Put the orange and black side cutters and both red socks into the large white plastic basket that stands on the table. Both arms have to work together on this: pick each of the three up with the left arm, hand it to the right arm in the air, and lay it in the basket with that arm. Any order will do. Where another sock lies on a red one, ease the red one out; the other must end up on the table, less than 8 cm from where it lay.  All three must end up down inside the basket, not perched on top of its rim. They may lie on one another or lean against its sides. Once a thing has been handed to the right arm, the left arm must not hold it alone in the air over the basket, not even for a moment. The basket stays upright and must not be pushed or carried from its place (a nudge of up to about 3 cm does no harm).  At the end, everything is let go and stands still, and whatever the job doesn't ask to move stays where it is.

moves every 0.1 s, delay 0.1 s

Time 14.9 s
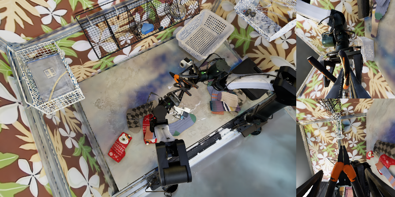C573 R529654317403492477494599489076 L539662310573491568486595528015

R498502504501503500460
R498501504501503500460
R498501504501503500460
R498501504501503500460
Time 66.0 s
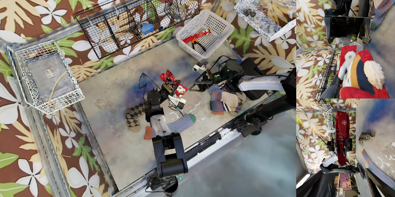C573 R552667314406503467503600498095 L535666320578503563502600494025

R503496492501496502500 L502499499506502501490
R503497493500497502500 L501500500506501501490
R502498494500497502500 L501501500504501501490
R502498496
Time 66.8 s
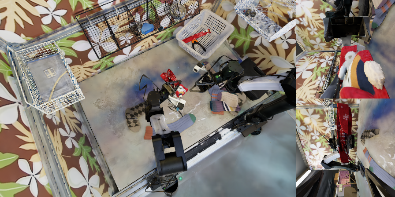C573 R553665312407500463501600498095 L536665320579500561500600499025

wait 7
R496501499
R492501498
R483501494
R475499493
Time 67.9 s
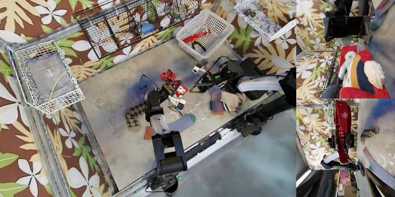C573 R551667310408501462502600497095 L536666320579501561500600499025

R468496493
R465495495502504501500
R465497496501504501496
R466498497501505500500
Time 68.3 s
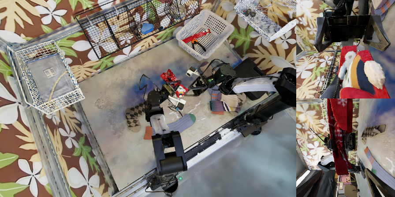C573 R542667305408501460502600498094 L536666320579501561500600498025

R472499500501505500500
R478497502502505500500
R487496505502504501460
R492497506502504501460
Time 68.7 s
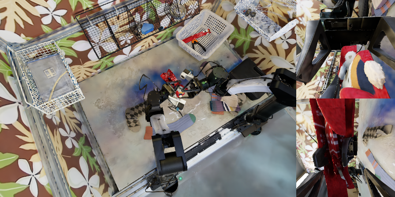C573 R535667304408502461503600497072 L536666320579501561500600498025

R495497506502503501460
R495497505502502501460
R496496504502502501460
R496498504501502500475 L500497500
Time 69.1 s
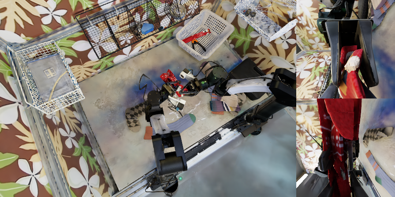C573 R535667304407501462501600499022 L536667320579502561501600497025

R497500503500502500479 L501497500
R497500503500501500479 L501496499
R497500503500501500479 L501497499
R498500502 L502497499
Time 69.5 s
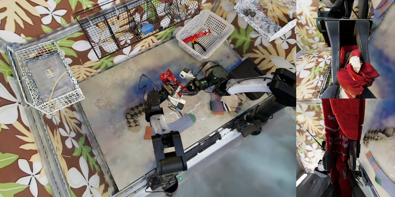C573 R534666305407501462501600499021 L535667320578502562501600497025

R499500502 L503497499
L503497498
L503498498
L503498498
L503498498
L503498498
L503498498
L503498498501502500538
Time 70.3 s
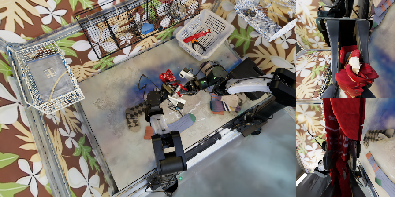C573 R534666305407501462501600500021 L535666320578501563501600497025

L503498498501502500538
R500503500 L501499499501501500524
R502501496 L493501503
R503500496 L490502504499496500500
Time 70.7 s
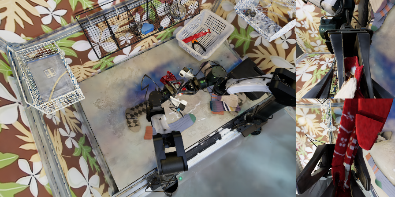C573 R533667306406501465502600499020 L538665318581500558500600500062

R503499496 L492502504498496500500
R508499499 L489502501498495500509
R514499502 L486502497498495500509
R524498515498503498490 L476502488498491500513
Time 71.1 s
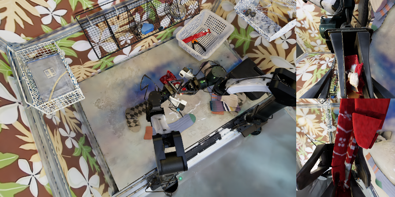C573 R534668306406502465503600498020 L537666318580500560500600499070

R533493527497508496490 L469500481499489500508
R532483549495518492490 L464497475501487500513
R527475564495526489490 L462494474502487501509
R521477574493532485490 L464495474502487500509
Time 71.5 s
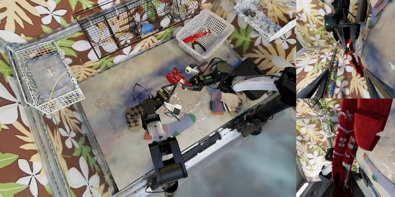C573 R543667319403509479511599490020 L525667311572501569501600498086

R516481582491537481490 L465495475501488500505
R518488586490540478490 L474497480501491500500
R523494587490541476490 L482497486500494500500
R532503585490541474490 L492498492
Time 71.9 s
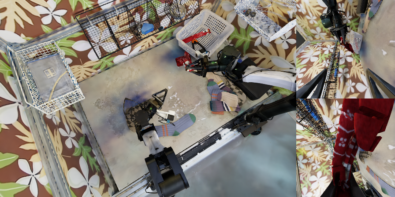C573 R545661341403523508521595478020 L515666305564501577500600499090

R539509584490541472490 L498499495
R544520583490540470490 L500500497
R548529582489540468490 L501501497
R551531578490539467490 L501501497
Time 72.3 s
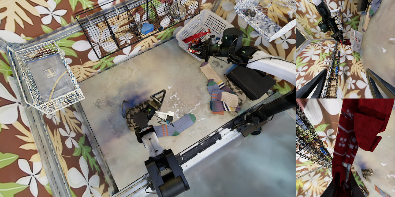C573 R554660371425550543532585458020 L514665304562500578500600500090

R553527574491538467490 L501501497
R554522567493535468490 L501500498
R556520561494532469490
R557519552494529470490
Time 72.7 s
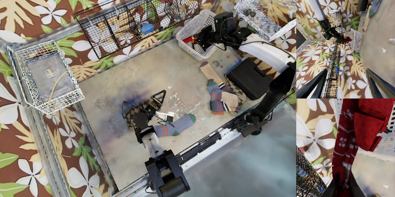C573 R564666395459569559537572441020 L514665303563500578499600500090

R557519547494527471490 L500503500
R549516533495522476490 L500503500
R543513521495517480490 L500502500
R534510506495511485490
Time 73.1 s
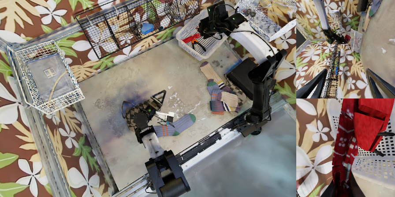C573 R574670410487577562537562431020 L514665303563501578500600499090

R525504500497507489490
R520502497498505492490
R516499500499504495490
R513497502501503496490
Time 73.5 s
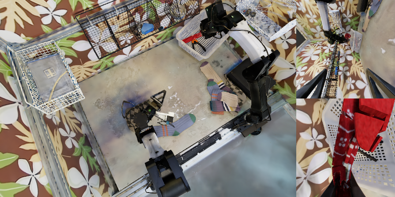C573 R577672409494580560539557428020 L514665303563501578500600499090

R511497503501503497490
R510499503501503497490
R507499502
R504498502
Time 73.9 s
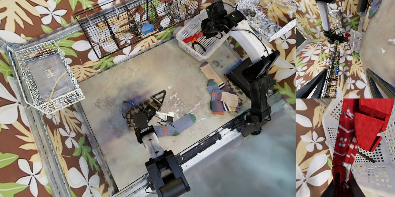C573 R580672410498580560539556427020 L514665303563501578500600499090

R501499501
hold
hold
hold
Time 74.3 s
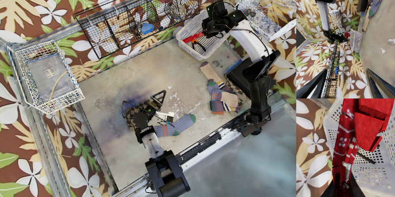C573 R580671410499579561538557427020 L514665303563501578500600499090

hold
hold
hold
hold
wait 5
